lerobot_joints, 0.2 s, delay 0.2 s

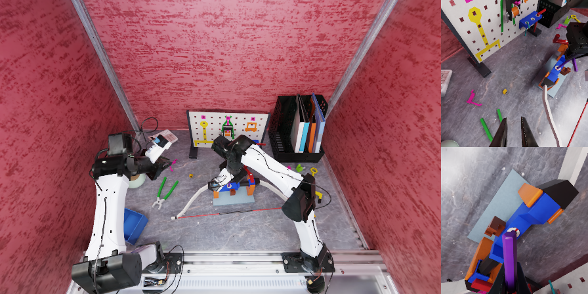R joints 47 123 125 -87 1 -87, 295 2 165, 7 4 -100, 71 70 8, 8. L joints 12 71 80 -66 41 45, 291 255 295, 54 -55 -64, -72 -70 0, 17. Camera -111 64 879, 63 -2 -77, -1 -100 2
{"right_j1.pos": 46.6, "right_j2.pos": 123.1, "right_j3.pos": 125.2, "right_j4.pos": -87.4, "right_j5.pos": 1.1, "right_j6.pos": -87.5, "right_grip.pos": 8, "left_j1.pos": 12.1, "left_j2.pos": 70.9, "left_j3.pos": 79.8, "left_j4.pos": -66.1, "left_j5.pos": 40.7, "left_j6.pos": 45.2, "left_grip.pos": 17}

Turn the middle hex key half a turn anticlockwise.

{"right_j1.pos": 46.6, "right_j2.pos": 123.6, "right_j3.pos": 125.6, "right_j4.pos": -87.8, "right_j5.pos": 0.6, "right_j6.pos": -87.3, "right_grip.pos": 35, "left_j1.pos": 12.1, "left_j2.pos": 70.9, "left_j3.pos": 79.8, "left_j4.pos": -66.1, "left_j5.pos": 40.7, "left_j6.pos": 45.2, "left_grip.pos": 17}
